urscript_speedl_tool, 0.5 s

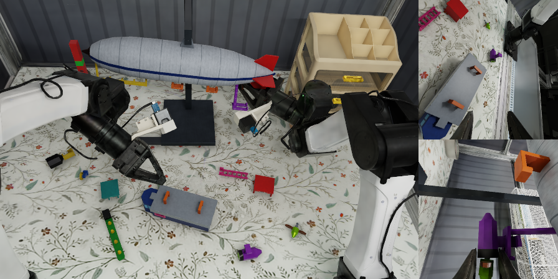R 110 517 603, -82 -10 57, 0 -99 -16, 22. L -76 551 344, 76 55 -36, 18 -70 -69, 37. Camera 696, 4 78 63, 100 -5 0

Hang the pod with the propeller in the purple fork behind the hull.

speedl(in_tool([0.000, -0.003, 0.000, -0.01, 0.01, -0.01]), a=5) # right
rq_move(224) # right
speedl(in_tool([0.000, 0.000, 0.000, 0.00, 0.00, 0.00]), a=5) # left
rq_move(145) # left
